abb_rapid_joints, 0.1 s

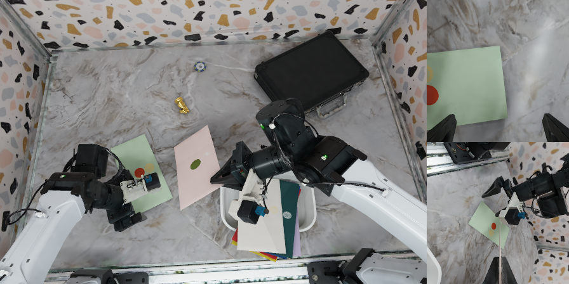R joints 39 84 69 -35 -47 -104, 207 22 233, -12 84 -53, 38 53 76, 1. L joints -5 76 42 -50 23 65, 206 224 61, 4 -39 -92, -95 -30 8, 86. Camera 51 38 828, 38 -2 -93, -5 -100 0
T_ROB_R: MoveAbsJ [39.3,84.2,69.5,-35.5,-46.5,-103.6], vmax, fine, tool0;
T_ROB_R: g_MoveTo 1.3;
T_ROB_L: MoveAbsJ [-4.8,75.9,41.8,-49.8,23.4,65.4], vmax, fine, tool0;
T_ROB_L: g_MoveTo 85.7;

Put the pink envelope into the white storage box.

T_ROB_R: MoveAbsJ [39.5,66.6,60.5,-42.4,-41.5,-100.7], vmax, fine, tool0;
T_ROB_R: g_MoveTo 0.0;
T_ROB_L: MoveAbsJ [-8.2,68.6,34.9,-35.8,19.5,56.7], vmax, fine, tool0;
